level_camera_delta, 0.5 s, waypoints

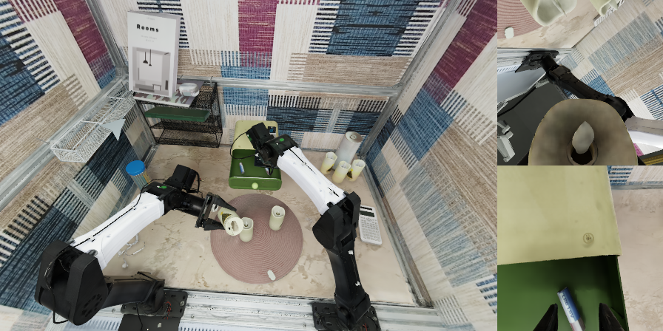R 91 599 560, 14 78 61, 99 -5 -15, 35. L -52 590 306, 93 31 -19, 35 -60 72, 52. Camera 817, 1 75 66, 100 -1 0

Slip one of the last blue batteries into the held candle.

R497515487492498498499 L510557461436509493459
